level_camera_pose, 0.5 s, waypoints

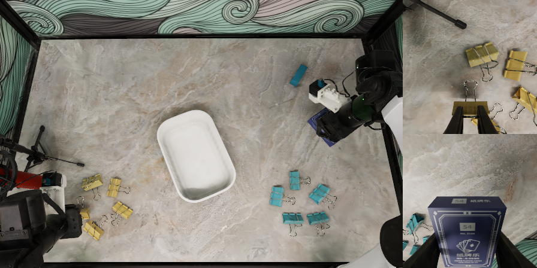R 333 646 227, -5 100 7, 82 0 57, 58. L -327 678 16, -5 92 40, 100 1 9, 19. Camera 753, -1 95 30, 100 1 0
R583662307495600507582500557058 L418669254495592540600501509019

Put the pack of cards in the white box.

R583662307495600506582500557016 L419674256497590544600500507000
